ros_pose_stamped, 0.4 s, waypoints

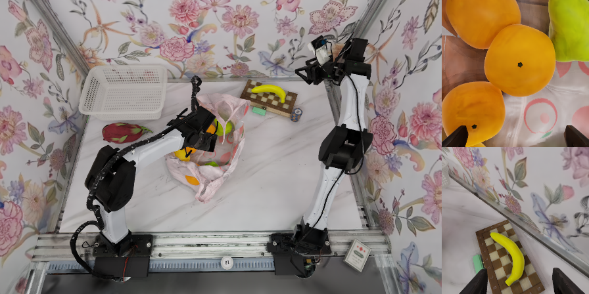R 592 -346 243, 64 59 -49, 67 -74 -2, 59. L 372 46 84, 41 -7 -91, -21 -98 -2, 91. Camera -89 -37 931, 46 0 -89, -1 -100 -1
right_pose: {position: {x: 0.5922, y: -0.3462, z: 0.2434}, orientation: {x: -0.808, y: -0.306, z: -0.467, w: 0.188}}
right_gripper: {position: 0.0592}
left_pose: {position: {x: 0.3715, y: 0.0464, z: 0.0840}, orientation: {x: 0.971, y: -0.106, z: 0.212, w: 0.014}}
left_gripper: {position: 0.0910}

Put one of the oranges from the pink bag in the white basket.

right_pose: {position: {x: 0.5921, y: -0.3461, z: 0.2434}, orientation: {x: -0.808, y: -0.306, z: -0.467, w: 0.188}}
right_gripper: {position: 0.0602}
left_pose: {position: {x: 0.4219, y: 0.0332, z: 0.0771}, orientation: {x: 0.955, y: -0.166, z: 0.244, w: 0.037}}
left_gripper: {position: 0.0918}
